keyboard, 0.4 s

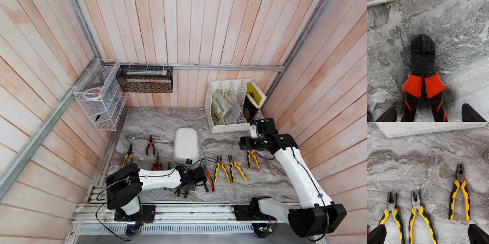R 354 678 406, 0 87 49, 100 0 1, 85. L 25 864 268, 7 95 30, 97 0 -23, 66. Camera 892, 1 78 63, 100 -1 0

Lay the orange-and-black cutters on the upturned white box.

L> x2
